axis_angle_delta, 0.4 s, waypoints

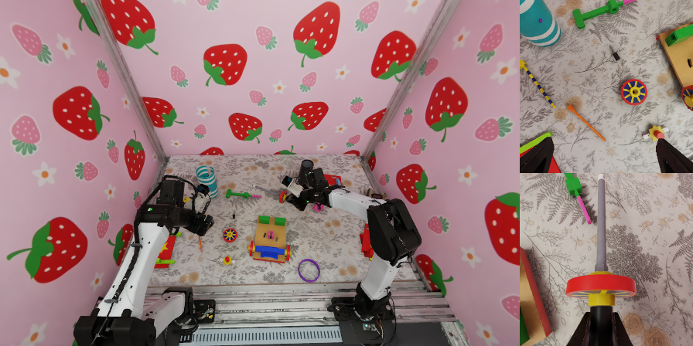R 408 -90 85, 42 52 -74, 83 -54 8, 19. L 253 258 192, 45 -26 -85, -49 -87 0, 87. Camera -132 66 863, 67 -2 -74, -2 -100 1

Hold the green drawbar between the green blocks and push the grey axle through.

right position: 0.0 -0.3 0.6; rotation: 0.65 -0.73 0.21 0.8; gripper: 0.0
left position: 0.0 0.0 0.0; gripper: 8.8
